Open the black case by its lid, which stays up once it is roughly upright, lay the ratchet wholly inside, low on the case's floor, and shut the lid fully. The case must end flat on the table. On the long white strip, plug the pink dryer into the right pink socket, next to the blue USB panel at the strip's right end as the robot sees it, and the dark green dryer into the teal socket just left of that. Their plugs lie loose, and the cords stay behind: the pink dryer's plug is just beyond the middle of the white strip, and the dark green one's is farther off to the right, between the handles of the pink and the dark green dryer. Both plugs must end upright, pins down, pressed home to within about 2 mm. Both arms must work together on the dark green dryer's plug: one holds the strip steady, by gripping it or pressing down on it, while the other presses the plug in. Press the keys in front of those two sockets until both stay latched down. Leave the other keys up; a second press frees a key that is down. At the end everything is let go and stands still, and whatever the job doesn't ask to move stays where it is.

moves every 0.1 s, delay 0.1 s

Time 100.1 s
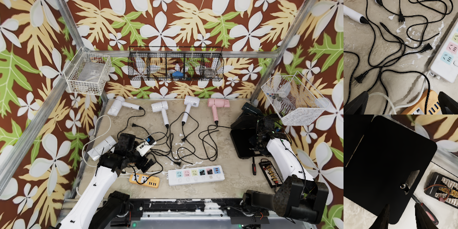C552 R621696346538588528551505414036 L472687331548578539564499423095

R530522493503531497490
R527520493503529497493
R523517494503524497500
R517516494502518497500
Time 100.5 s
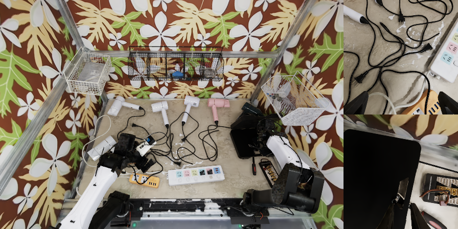C552 R628701345543588519529506404025 L472687331548578539564499423095

R513516495501513497500
R510517494500510497500
R510516495500509497500
R509515495500508496500
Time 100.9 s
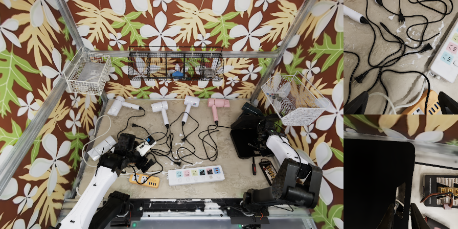C552 R630705345545588515516508402025 L472687331548578539564499423095

R509514495500507496500
R509514494499507496500
R508512495499506497500
R508509495499505497500
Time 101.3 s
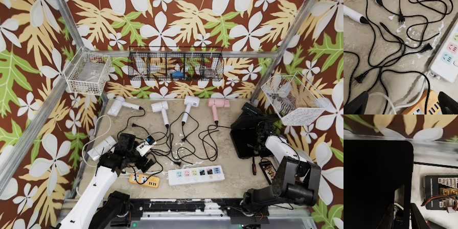C552 R631708345546588514513509401025 L472687331548578539564499423095

R507507494499505497500
R506507494498504497500
R506507493498504497500
R506507493498504497500
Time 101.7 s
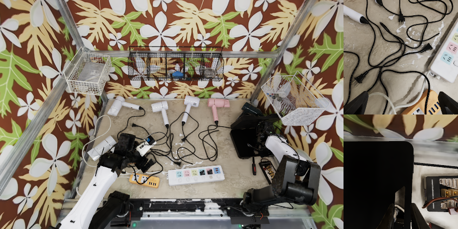C552 R632708345546588514512510401025 L472687331548578539564499423095

R505505494498503497500
R504502497499502498500
R502500499
hold
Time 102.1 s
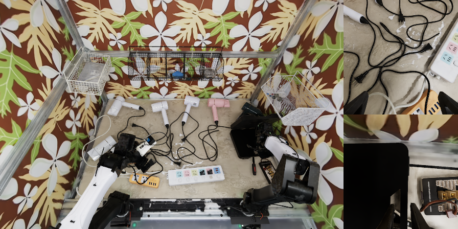C552 R633710344548587511509508401025 L472687331548578539564499423095

hold
hold
hold
R499506500498500501500
R499510500496500502500
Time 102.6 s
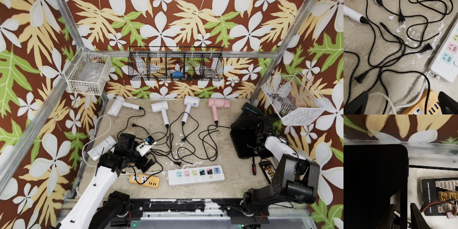C552 R633710343549587511509508401025 L472687331548578539564499423095

R499513500495500502500
R499511501496499502500
R499507502497499501500
R500505503498499501500
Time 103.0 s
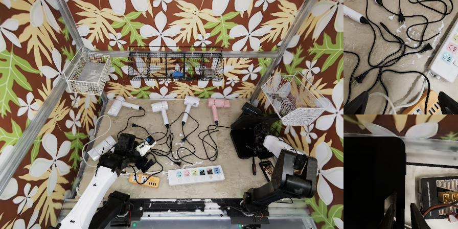C552 R633714342547588506508502400025 L472687331548578539564499423095

R500506504498499501500
R500506504497499501500
R500503505
R500499505
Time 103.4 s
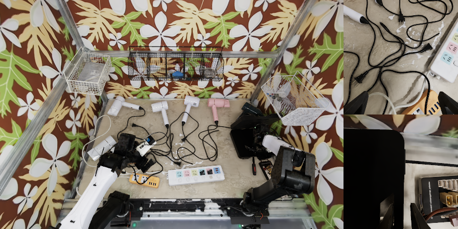C552 R633717342546589503508499400025 L472687331548578539564499423095

R501495507
R501494508
R501494508
R501494508
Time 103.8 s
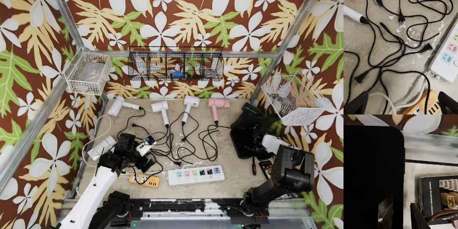C552 R633718342546589502508497400025 L472687331548578539564499423095

R501495506
R500498503
hold
hold
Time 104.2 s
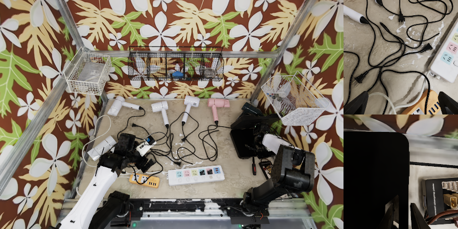C552 R633717344546589503508499400025 L472687331548578539564499423095

R500500500500500500495
R500500500500500500495
R500500500500500500492
R500500500500500500492
R499500500500500500492
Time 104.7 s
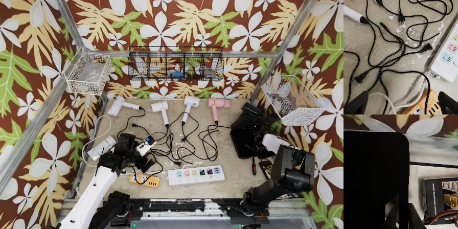C552 R633717343546589503508499400016 L472687331548578539564499423095

R499500501500500500494
R499500501501500501495
R499500502501500501495
R499500501501500500495
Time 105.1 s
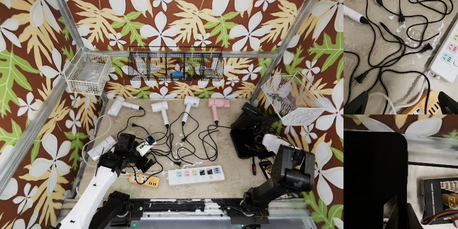C552 R633717343546589502508498400012 L472687331548578539564499423095

R499500501501500501506
hold
hold
hold
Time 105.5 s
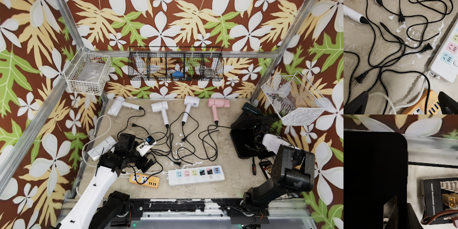C552 R633717343546589502508498400012 L472687331548578539564499423095

R500496495498500500500
R500492490497500500500
R501488486495500500500
R501485482494500500500
R500484479494499500500
R501485478494499499500
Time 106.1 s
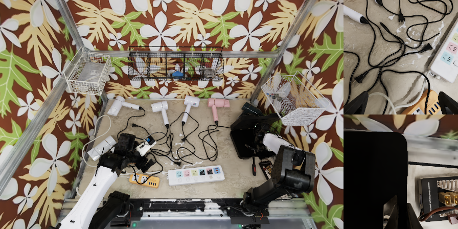C552 R633716342546589501508497400012 L472687331548578539564499423095

R502486480494499499500
R502487483495500498500
R503486487495500498500
R503485489495500498500
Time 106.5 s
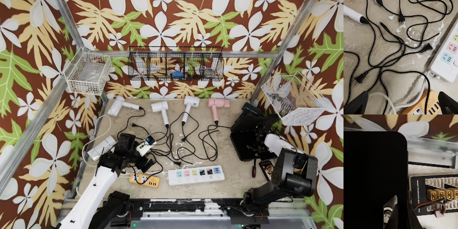C552 R633714339545589498510493401012 L472687331548578539564499423095

R503486498495500498500
R502488508497501498500
R502491515499501497500
R502494517500501497500
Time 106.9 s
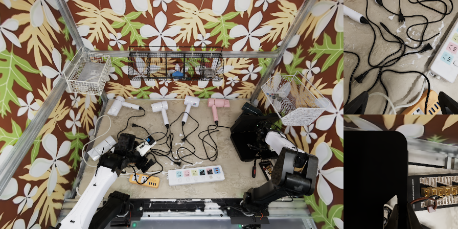C552 R633711338544589493510487401012 L472687331548578539564499423095

R501495516501501497500
R503495511501502497500
R503495510501502497500
R503495509501502497500
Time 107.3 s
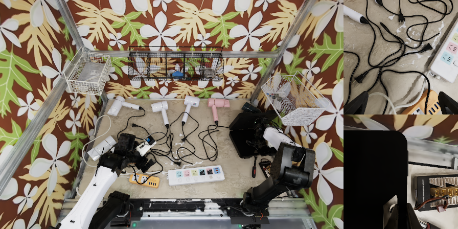C552 R632711343544589493511487401012 L472687331548578539564499423095

R503495510501502497500
R503495511502502497500
R503495511502501497500
R503495509502501497500
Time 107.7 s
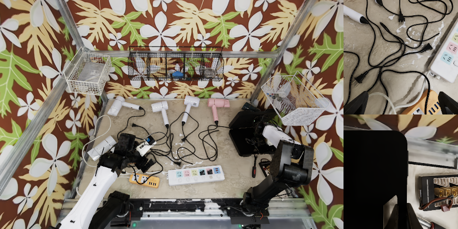C552 R632711345544589493510487401012 L472687331548578539564499423095

R503496506501501497500
R503495505501501497500
R503495504501501497500
R503496503501501497500
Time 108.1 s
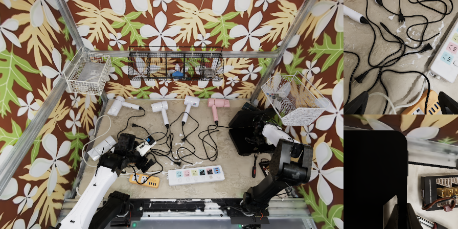C552 R632711347544589493510487401012 L472687331548578539564499423095

R503496503502501497500
R503496503502501497500
R503496503502501497500
R503496502501501497500
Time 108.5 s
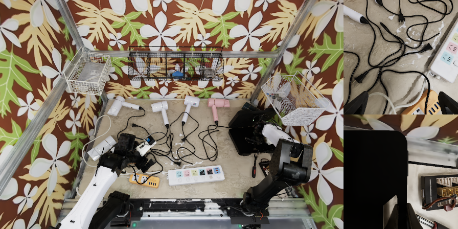C552 R632711347544589493510487401012 L472687331548578539564499423095

R504496501501501497500
R504496501
R504497501
R503497501
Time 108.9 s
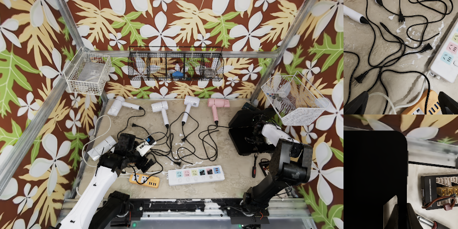C552 R632711347545589492510487401012 L472687331548578539564499423095

R503498501
R503498501
R502498501
R502499501
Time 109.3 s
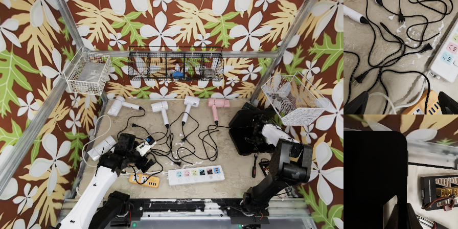C552 R632710347546588492509487401012 L472687331548578539564499423095

hold
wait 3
R501500504
R501500508
R501501510
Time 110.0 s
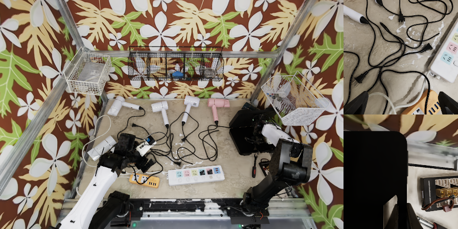C552 R633710347547588492509487401012 L472687331548578539564499423095

R501504511502500501500
R500509507504500502500
R499513505505500502500
R497514503505500502500
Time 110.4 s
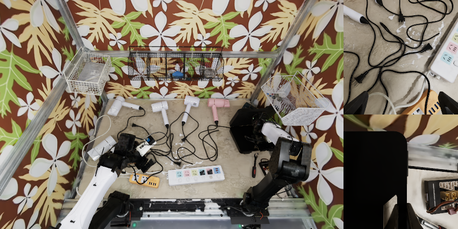C552 R634710350548587494509489401012 L472687331548578539564499423095

R496516500504500503500
R496516498504500504500
R495516498504500504500
R495516497505499504500
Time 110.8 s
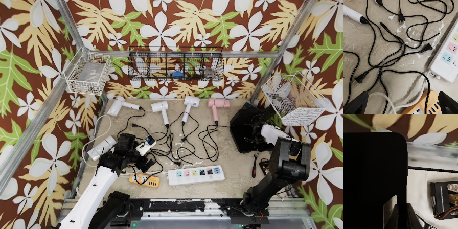C552 R634713351549587497508493401012 L472687331548578539564499423095

R495515498505499504500
R495512497505499504500
R494509496503499505500
R493507495501499505500
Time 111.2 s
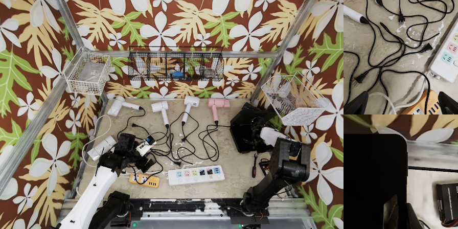C552 R635716351550587501507497400012 L472687331548578539564499423095

R493506495500498505500
R493506495500498505500
R493506495500498505500
R493505495500498505500
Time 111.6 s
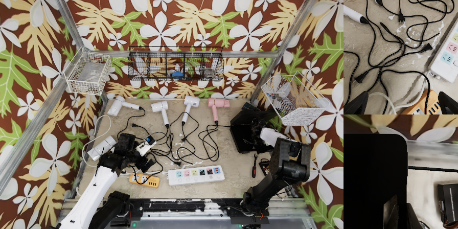C552 R635716351550587502507499400012 L472687331548578539564499423095

R493504495499498505500
R494503496498498504500
R495503497498498503500
R495502497498498502500
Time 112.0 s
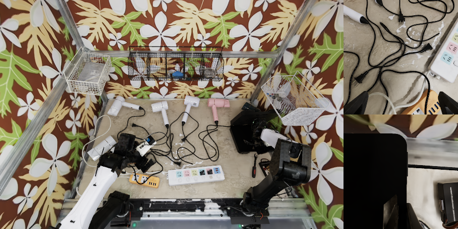C552 R634717351548588503507500400012 L472687331548578539564499423095

R496502498498498502500
R496502498
R498502499
R498502499
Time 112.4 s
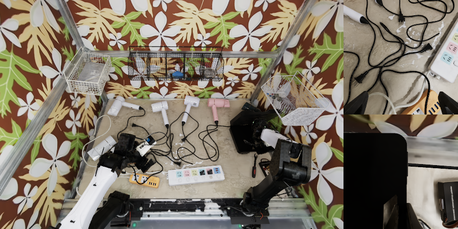C552 R634717351547588504508500400012 L472687331548578539564499423095

R499501499
R499501499
R499501499
hold
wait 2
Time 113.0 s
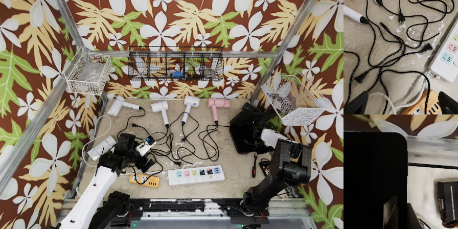C552 R634717351547588504508500400012 L472687331548578539564499423095

hold
R500501499499500500490
R500502499
R500502499499500500514
R500502499499500500510
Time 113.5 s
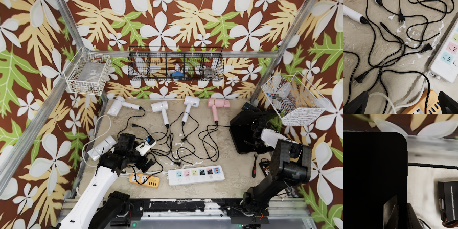C552 R634717351546588504508500400012 L472687331548578539564499423095

R500502499499501500507
R503501500
R504500500
R504500500501502498500
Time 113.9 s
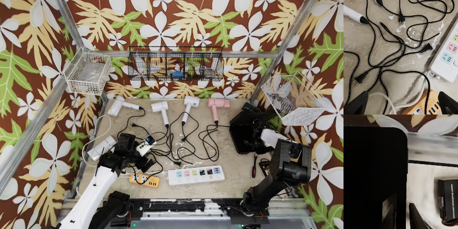C552 R633717350544590503509499400021 L472687331548578539564499423095

R503500500
R503500501
R503500501
R499492500
R495484499
R492480497500497498500
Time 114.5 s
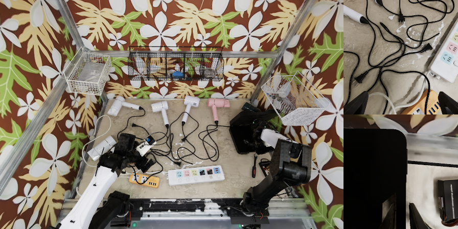C552 R633717350545589503508499400021 L472687331548578539564499423095

R491476496501492497500
R493479493502486496500
R494485489502480495500
R495493486500476494500
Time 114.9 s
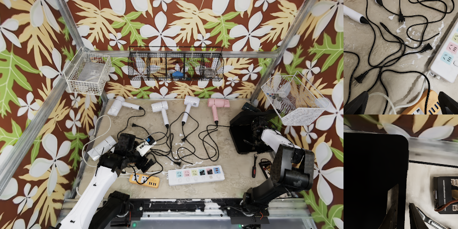C552 R631711349547588509515502401021 L472687331548578539564499423095

R495494490500474494500
R496493495502472494500
R496493497503472495500
R495495497503471495500
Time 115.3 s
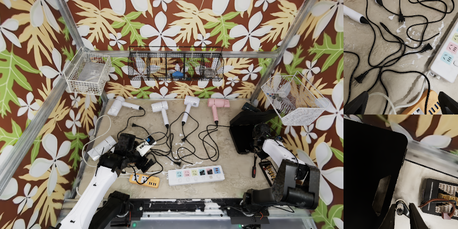C552 R629709344549585519537500407021 L472687331548578539564499423095

R494496498503471496500
R492499498503470496500
R490500498503470496500
R488502497504469495500
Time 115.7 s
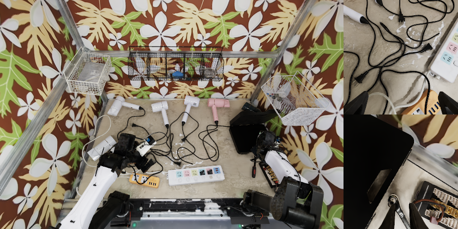C552 R629708340547582532558499418021 L472687331548578539564499423095

R486503497504469495500
R486503498504470496500
R487502501504473496500
R487502503504476497500
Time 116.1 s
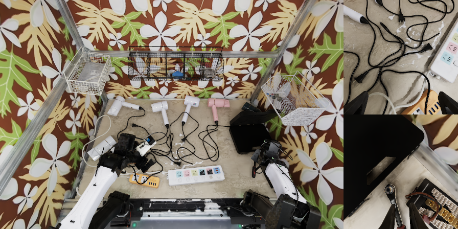C552 R626709335541580544575497434021 L472687331548578539564499423095

R489501505504481498500
R490501505504483498500
R490501504504483498500
R490502501504482498500
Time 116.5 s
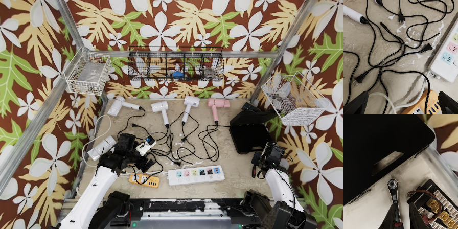C552 R625710334536579550584495446021 L472687331548578539564499423095

R489501501505482498500
R490500503504486499500
R491500506504489499500
R493500507503492500500
